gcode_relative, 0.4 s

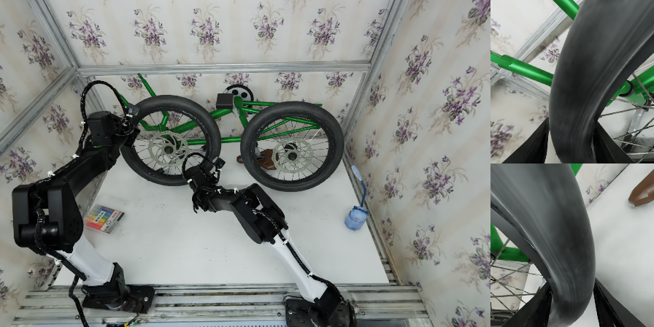R 483 131 71, 91 21 -35, -10 -71 -69, 56. L 507 386 280, 94 16 -30, -4 -83 -56, 56. Camera -156 -99 840, 67 5 -74, 8 -100 0

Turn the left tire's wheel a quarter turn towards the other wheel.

T1 G91 G1 X0.6 Y0.2 Z1.2 A0.1 B0.0 C0.1 S75.0
T2 G91 G1 X0.2 Y0.4 Z0.9 A0.1 B0.0 C-0.1 S75.4
